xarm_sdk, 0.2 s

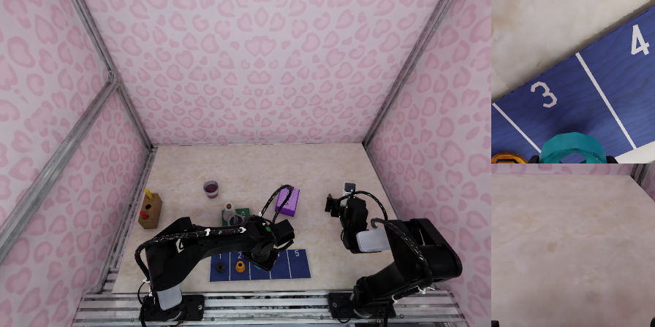R 367 -328 80, 90 -20 -38, -17 -98 10, 92. L 131 16 50, 0 -2 -100, -51 -86 2, 42. Camera -115 61 884, 64 0 -77, -1 -100 -1
right.set_servo_cartesian([366.6, -328.2, 79.9, 165.8, -66.7, 3.2])
right.set_gripper_position(850)
left.set_servo_cartesian([130.9, 16.1, 49.7, 178.8, -0.6, -30.4])
left.set_gripper_position(390)

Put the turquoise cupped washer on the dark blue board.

right.set_servo_cartesian([366.7, -328.2, 80.1, 165.9, -66.8, 3.1])
left.set_servo_cartesian([128.1, 14.0, 32.0, 179.9, -0.3, -30.1])
left.set_gripper_position(340)
